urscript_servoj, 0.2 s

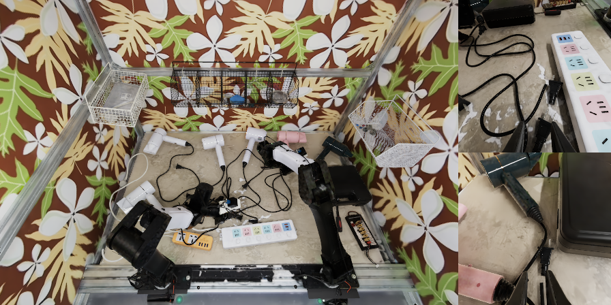R joints 22 140 113 -69 57 105, 468 -265 55, 24 -80 -55, -97 -23 -9, 20. L joints -31 91 28 23 45 37, 228 32 61, 10 -88 -47, -99 -6 -9, 29. Camera -108 68 887, 62 -1 -78, -1 -100 0
servoj([0.3772, 2.4416, 1.9687, -1.2036, 0.9936, 1.8280]) # right
rq_move(200) # right
servoj([-0.5395, 1.5804, 0.4810, 0.3993, 0.7795, 0.6472]) # left
rq_move(178) # left

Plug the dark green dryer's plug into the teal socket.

servoj([0.3763, 2.4579, 1.9819, -1.2632, 1.0011, 1.8425]) # right
rq_move(203) # right
servoj([-0.5916, 1.6418, 0.5567, 0.3447, 0.8062, 0.6884]) # left
rq_move(193) # left
